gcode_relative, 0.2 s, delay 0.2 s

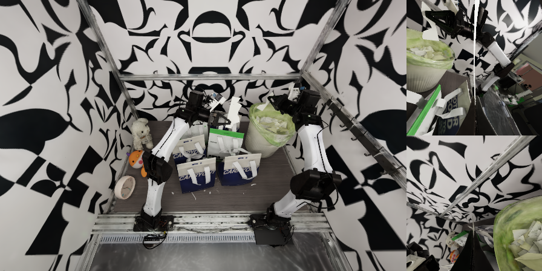R 496 -302 437, 87 44 -21, 15 -66 -74, 0. L 353 -68 408, -28 -95 -11, -80 17 58, 0. Camera -118 61 893, 63 -2 -78, -1 -100 1

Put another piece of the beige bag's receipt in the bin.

T1 G91 G1 X7.9 Y-18.7 Z-34.7 A-3.1 B6.3 C-2.5 S0.0
T2 G91 G1 X0.3 Y0.2 Z0.1 A0.0 B0.0 C0.0 S0.0
